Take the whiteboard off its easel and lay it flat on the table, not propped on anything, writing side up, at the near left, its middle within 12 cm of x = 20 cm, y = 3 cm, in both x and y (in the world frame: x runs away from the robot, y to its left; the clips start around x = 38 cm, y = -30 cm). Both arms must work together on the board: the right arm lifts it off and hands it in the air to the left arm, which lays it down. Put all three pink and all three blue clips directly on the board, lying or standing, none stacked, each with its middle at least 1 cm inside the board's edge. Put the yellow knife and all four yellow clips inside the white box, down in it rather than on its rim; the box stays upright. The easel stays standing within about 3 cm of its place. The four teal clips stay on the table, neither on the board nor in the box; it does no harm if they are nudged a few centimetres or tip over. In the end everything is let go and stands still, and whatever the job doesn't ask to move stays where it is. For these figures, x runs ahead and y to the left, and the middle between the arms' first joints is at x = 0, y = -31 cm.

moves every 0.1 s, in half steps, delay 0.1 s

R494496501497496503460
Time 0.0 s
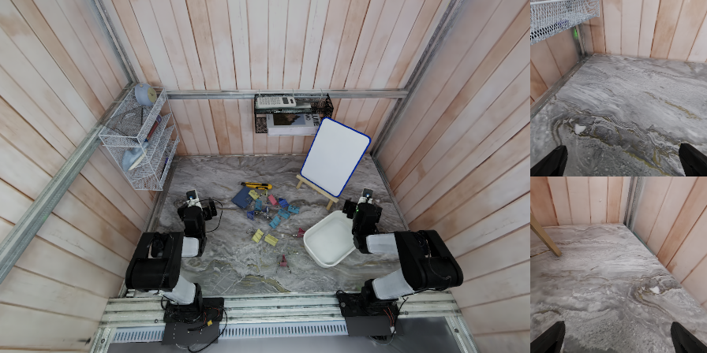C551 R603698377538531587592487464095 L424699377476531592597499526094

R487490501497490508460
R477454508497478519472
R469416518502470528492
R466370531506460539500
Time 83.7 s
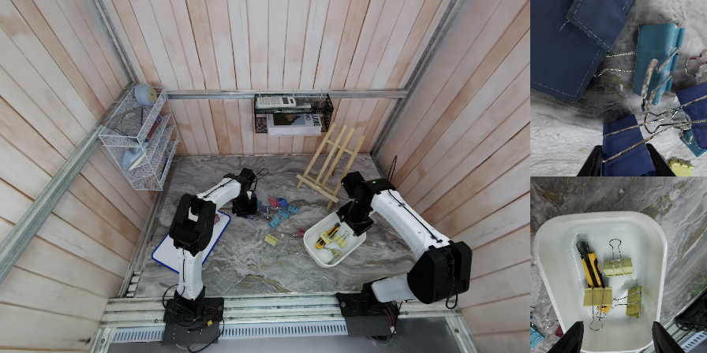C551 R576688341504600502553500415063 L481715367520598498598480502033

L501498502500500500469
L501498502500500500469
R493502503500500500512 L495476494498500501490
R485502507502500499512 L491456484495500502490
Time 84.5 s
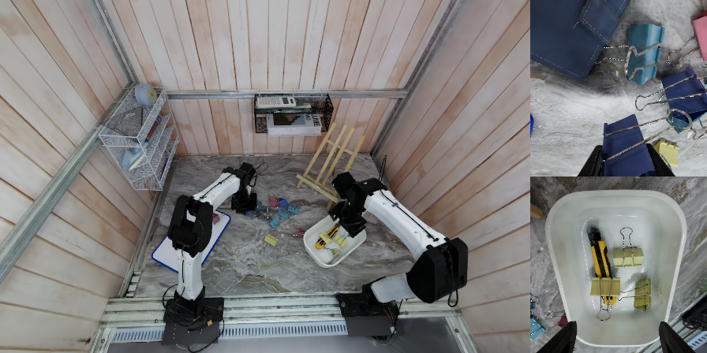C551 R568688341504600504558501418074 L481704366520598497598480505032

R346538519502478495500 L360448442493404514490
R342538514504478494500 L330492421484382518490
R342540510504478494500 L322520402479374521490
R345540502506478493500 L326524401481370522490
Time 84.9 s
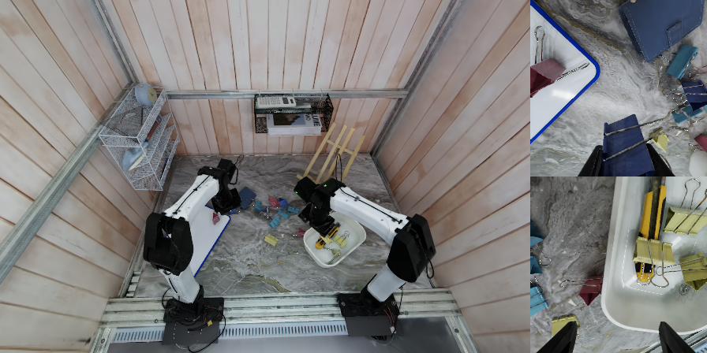C551 R542693343506600505572500430074 L462694358515599504586485548032

R349542496506478493500 L350522414487384519490
R355542489504476494500 L368524426490396518490
R379538489504480494500 L406550448493426514490
R403536489503484492500 L436576465496450511490
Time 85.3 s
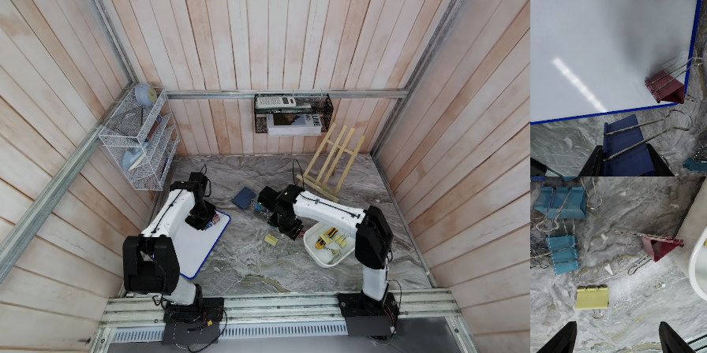C551 R514698341505599510582501443074 L439697345505600503546495589032

R446528492500492491500 L464584479497474508490
R476524495499496492500 L480576489500486504490
R503520497498500490500 L487554495500492504490
R513518499498500490500 L488540492497494503490
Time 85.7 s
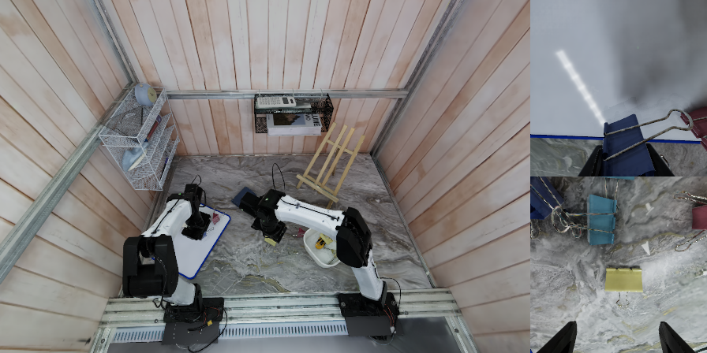C551 R502701340503599512585504448074 L434707341503600500533499594032

R513520499498500490500 L487524491495496504525
R510520498498500490500 L488516488495496502525
R510520498498500490500 L489514485493496503522
R510520498498500490500 L489514485493496503500
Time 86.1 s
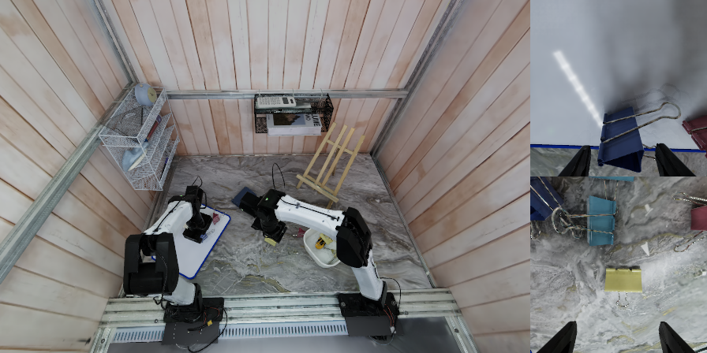C551 R502701341504599512585503448074 L434710342503600502532497595055

R510518498497500493500 L489514485493498503500
R507510497 L489514485493498503500
R504504498 L491512484495498502500
R504502498 L492510488
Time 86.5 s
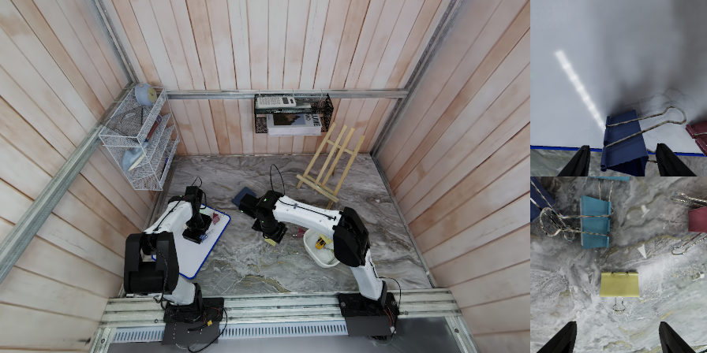C551 R503703340507599511586500448074 L434711341502600500531499595055

R504502498 L497504493
hold
hold
hold
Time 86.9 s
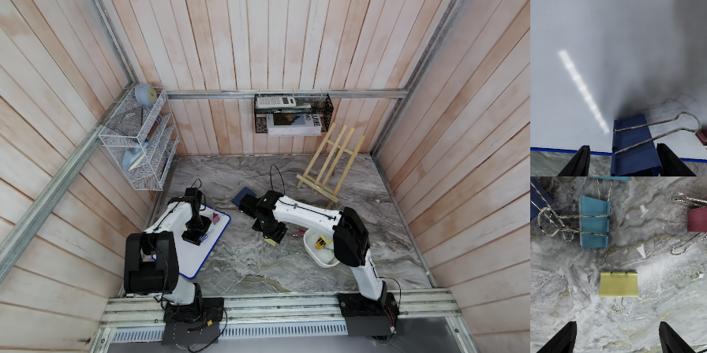C551 R503703340507599511586500448074 L433712340501600499531501595055

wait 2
R496514502501500502500 L501488493497500499500
R489526505502500504500 L502478484494500501500
R489548509504500505500 L502440479491500500500
R487562515505500506500 L502400479491500500500
R491568513 L502370495500500500500
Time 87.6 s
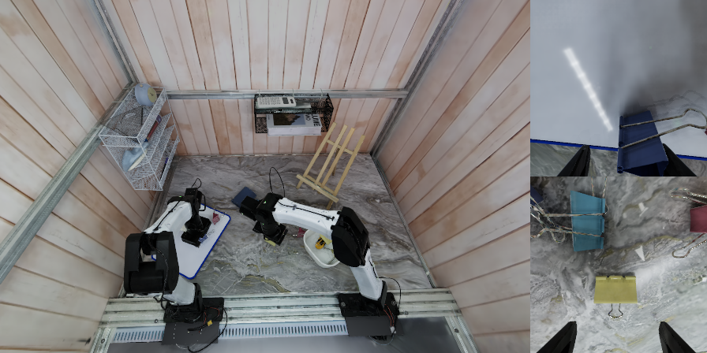C551 R504707340508599510586499448074 L433710338501600495531505595055

R491560515502500505500 L503364497
R490544516502500505500 L502400495500500500500
R490530516 L503434497500502500500
R492518512 L502466490
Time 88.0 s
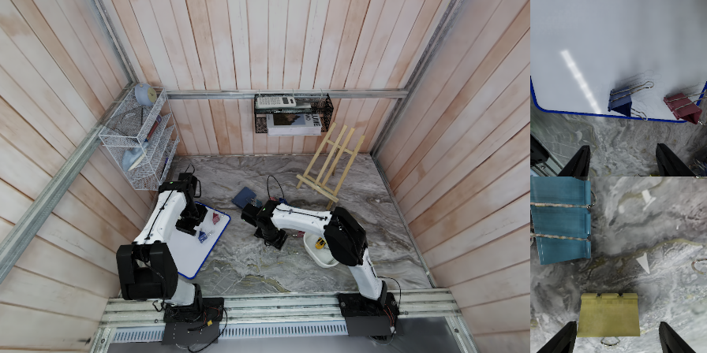C551 R505716339509599510586497448074 L433692341501600499530500595055

R496512511502500504500 L503478492
R496506511 L503482497
R494504511 L503482501
R496504511 L503482501
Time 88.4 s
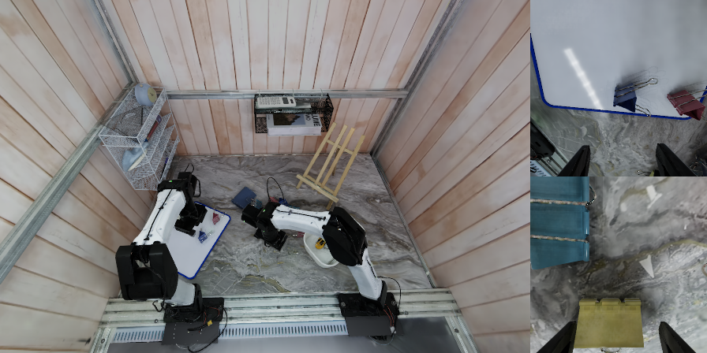C551 R505718339509599510586498448074 L433691340501600497530502595055

R496504511 L503482501
R496504511 L501484502
R497504508 L501488502
R498502505 L500492500
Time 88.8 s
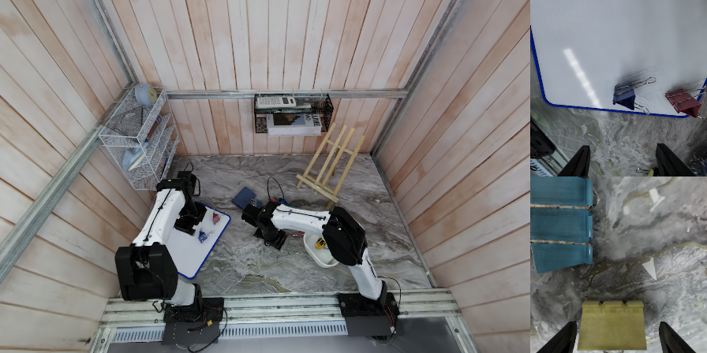C551 R505718340508599511585499448074 L433689340501600498530502595055

hold
hold
hold
hold
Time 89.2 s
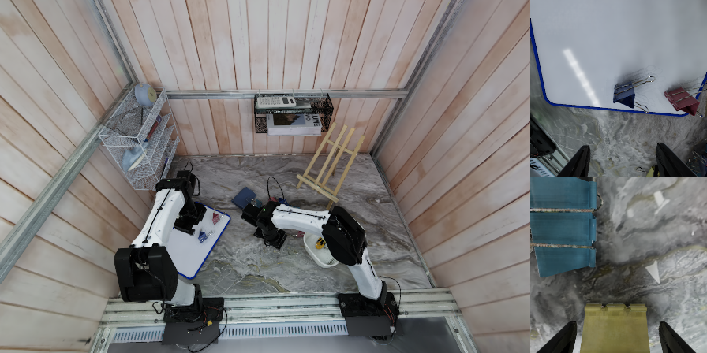C551 R505718341507599511586499448074 L433688340501600498531501595055

R499500498500500500460
R499500498500500500460
R499500498500500500460
R499500498500500500460
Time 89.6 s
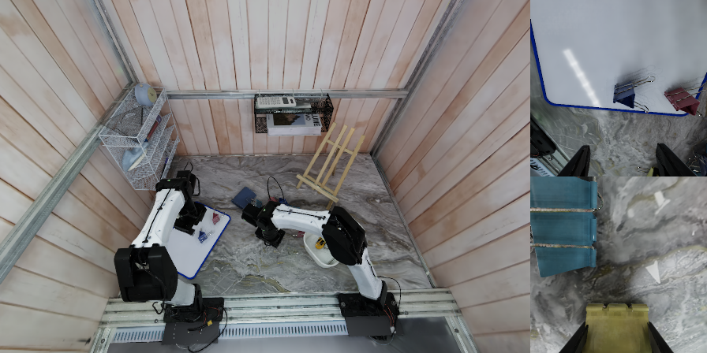C551 R504718341507599511586499448049 L433688340501600498531501595055

R500500500500500500460
R500500500500500500460
R508478494498500496490 L505500506504510498500
R516456486495500494490 L510502513505520498500
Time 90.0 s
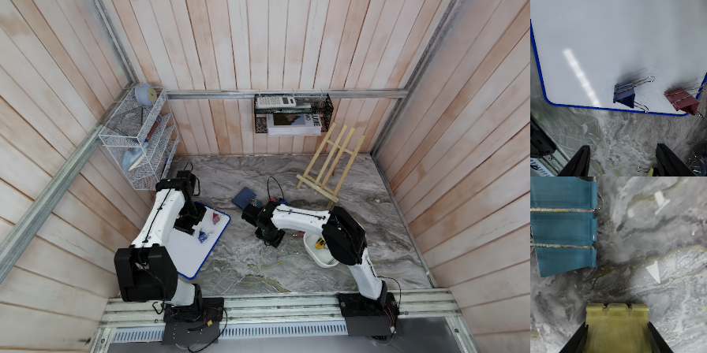C551 R505718341507599511586499448049 L433688340501600498531501595055

R513402490497494497490 L528506527512552497500
R506352495499490503490 L544508539515580495500
R521338512505470515490 L564512550520610495500
R547342521509450525490 L573518555522626495500
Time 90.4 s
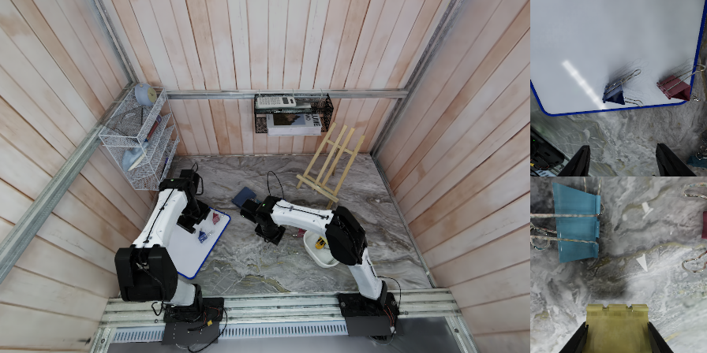C551 R505709341509599510587497451049 L436688343501600503554497584055

R605386529514426522490 L580522556523636496500
R644428538517410519490 L582528555523640498500
R661468535523400512490 L586532554525640502500
R652482535528394509490 L586534554528640503500
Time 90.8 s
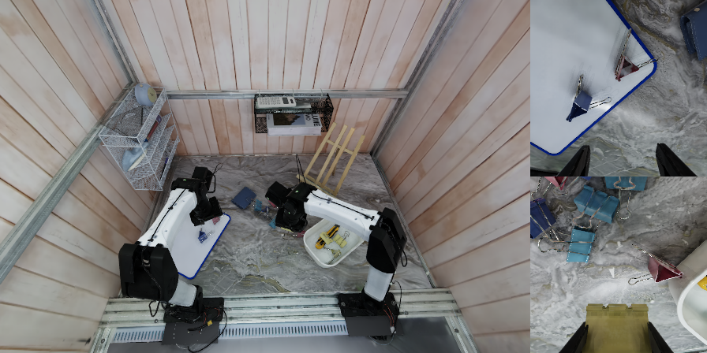C551 R520694344498599514596506473049 L445689349505599511591491541055

R637486531536392506490 L588534550528640505500
R629486528539394504490 L588536550531640506500
R609488528540406502490 L592536549534642507500
R595490530541418499490 L594534548536642508500
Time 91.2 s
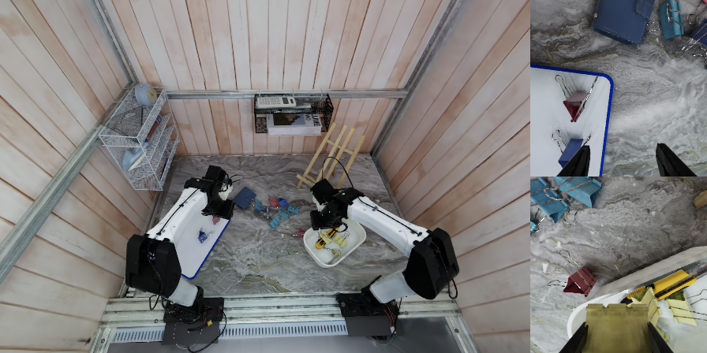C551 R550696347491598518599507515049 L457691356512598519596494473055

R556518527535440500490 L596534547539640509500
R529546526529456500490 L597532546542640510500
R505558520519472503490 L599530545546638510500
R491552519514484507490 L601526544550638508500
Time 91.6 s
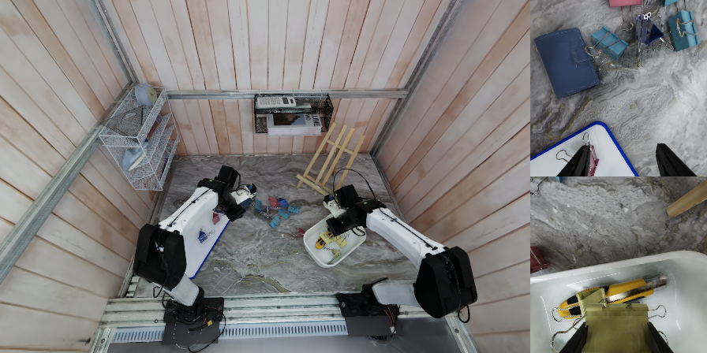C551 R567704347488596524590500544049 L471694363521595524551511414055

R488528521512492508490 L601522544552634507500
R486514517510496508490 L600520543552630507500
R485498516510496508514 L592516538546612505500
R487492515509498509512 L583512533540594502500
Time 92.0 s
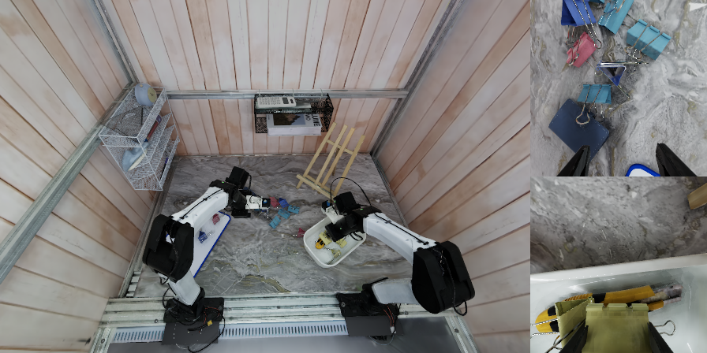C551 R568711347488596524588499548049 L483698368530591527489532406055

R488492512508498507511 L561508523527564497500
R489492509506498508500 L544508515515540495500
R488492508506498508500 L533508509507522492500
R488492508506498508500 L529508507503514492500
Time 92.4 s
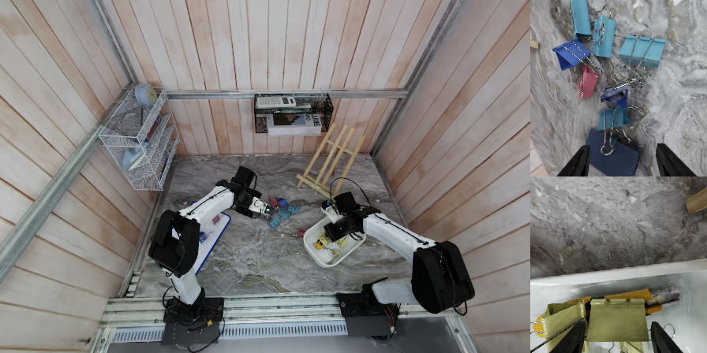C551 R567711348487596525588499548060 L490699371535589529461542418055

R490492507505498506500 L527510506500510491500
R494492505504498505500 L526510504498508490500
R495492504 L524510505498506490500
R499494503 L524510505498506490500
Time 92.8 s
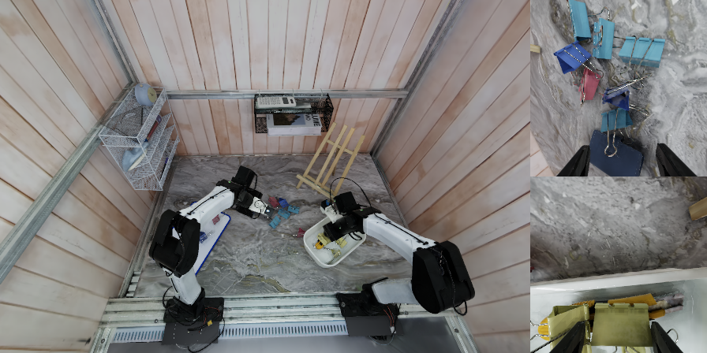C551 R566711348484595526587501548060 L490698371536589529459543420055

R499494503 L521508502499504492500
R500496500 L514502502499504494500
L509498500
hold
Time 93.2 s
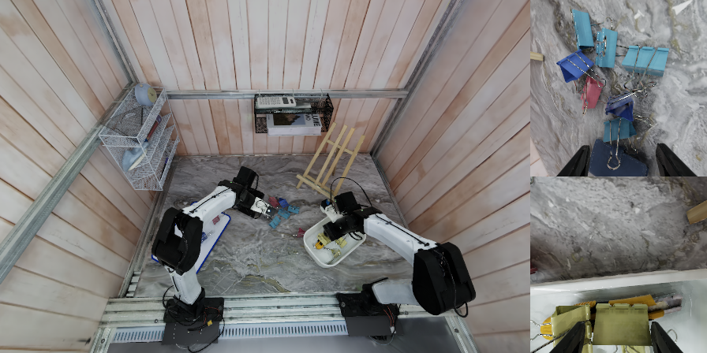C551 R566710349484595527587501549060 L493700371540587527458544420055

hold
hold
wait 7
R504486489495502498500 L503506507505496498500
R507470481492502497500 L509510516511494495500
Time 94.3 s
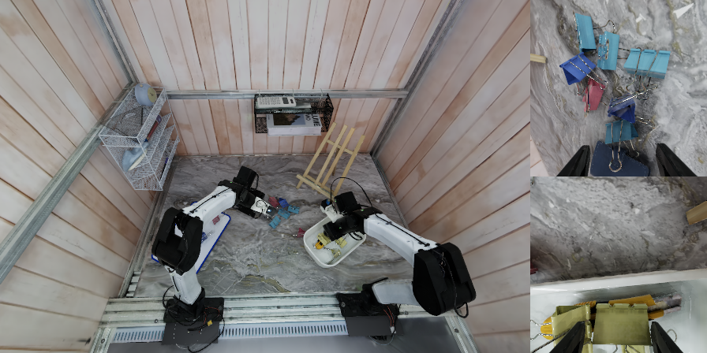C551 R566710348484595527587501549060 L493699371541587528458545421055

R513434485492504497500 L517530519509494496500
R516402497495508498500 L522550514504494498500
R546408505497526497500 L522560514
R579436504492542497500 L518562511499494503500
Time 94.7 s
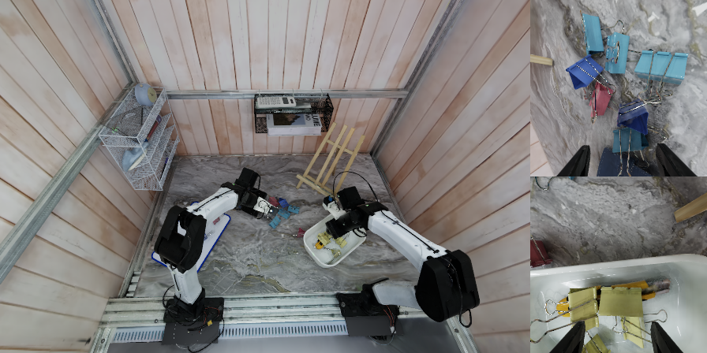C551 R567700348484595526588501547060 L497702374543585531459549423055

R620468494485562496500 L511552510499494503500
R641480491481572497500 L509542509499494503500
R652478491484578498500 L504532505499494503500
R652476491484580498500 L503526501499494503500
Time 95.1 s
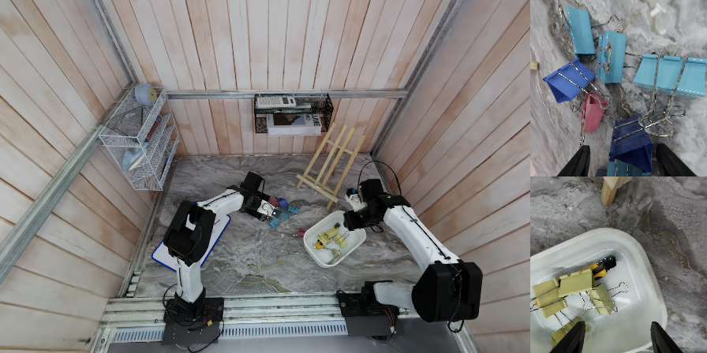C551 R586693348494597525599502516060 L500710376542586530459547422055

R648480488483580501500 L500518500
R647484485483578501500 L497514499
R627486485486568502500 L495514498499494503500
R607486485490558502500 L494514496499494503500
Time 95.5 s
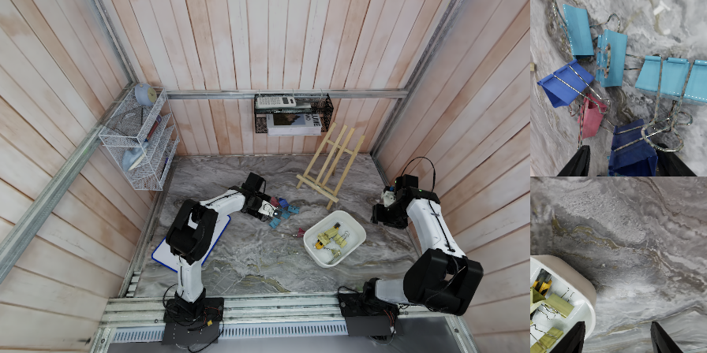C551 R612690347504598520596502472060 L500711376542585530459548422055

R568490491492538501500 L494514496497494503500
R540494497494522501500 L493514494
R518498501496510502500 L496510495
R510500502496506502500 L496506495
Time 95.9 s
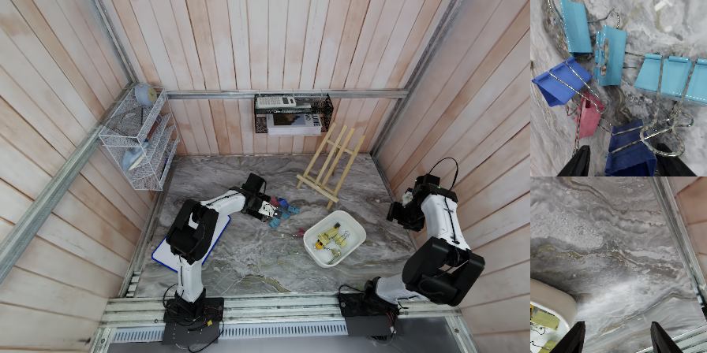C551 R623688346507598517589501454060 L500712376541586531460547421055

R505500502
R505500502
R506498504
R506498504
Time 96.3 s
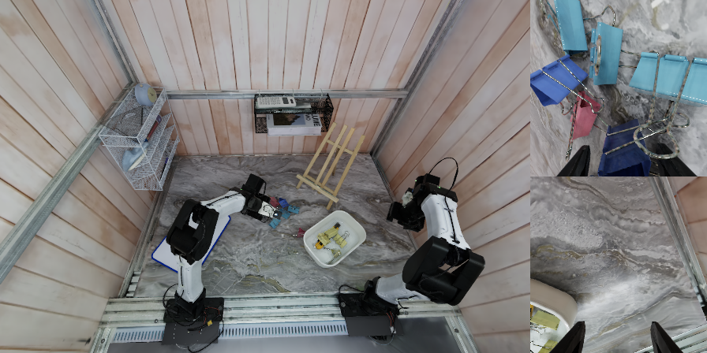C551 R623688346507598516589501454060 L500713376540586531460546421055

R506498504
hold
hold
hold
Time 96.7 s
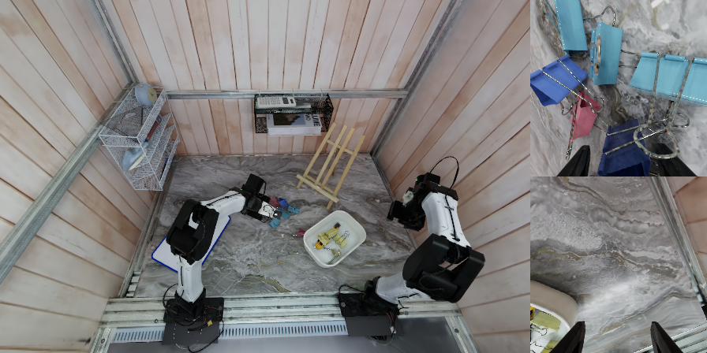C551 R624688346507599516588502452060 L500713376540586531460546421055

hold
hold
L500498500499502498460
L500500500499502498460
